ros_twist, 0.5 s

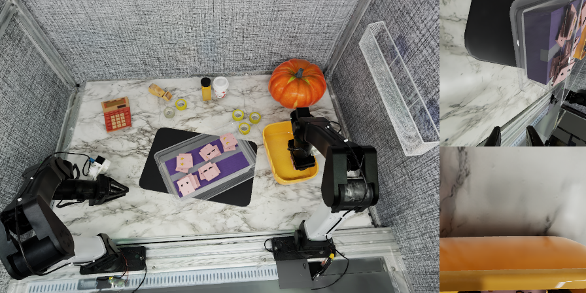R 295 -349 31, 1 -19 -98, -100 -9 1, 55. L 194 266 101, 12 -76 -64, 12 -63 77, 24. Camera -87 -25 889, 47 -3 -88, -6 -100 0

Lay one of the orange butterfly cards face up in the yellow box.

right_twist: {linear: {x: 0.000, y: 0.000, z: -0.019}, angular: {x: 0.00, y: 0.00, z: 0.00}}
right_gripper: {position: 0.050}
left_twist: {linear: {x: 0.000, y: 0.000, z: 0.000}, angular: {x: 0.00, y: 0.00, z: 0.00}}
left_gripper: {position: 0.025}
